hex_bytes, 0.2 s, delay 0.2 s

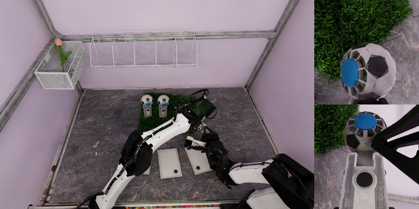R 234 763 458, -4 21 98, 3 -98 21, 47. L 182 746 520, 17 78 60, 56 -58 60, 18. Camera 878, -1 77 64, 100 1 0

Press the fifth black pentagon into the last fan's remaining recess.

8007FF800800800800FC180B7FD80F800800800DFB
